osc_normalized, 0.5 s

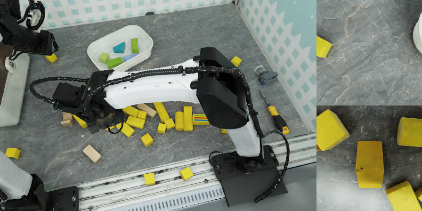R 198 91 86, 29 9 -95, 22 -97 -2, 57. L 455 237 167, 49 -18 -85, -33 -94 1, 40. Camera -117 -3 701, 47 -10 -88, -21 -98 0

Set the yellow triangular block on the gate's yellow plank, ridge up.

[0.002, 0.002, 0.000, 0.003, -0.001, 0.002, -0.22, 0.000, 0.000, 0.000, 0.000, 0.000, 0.000, 0.16]
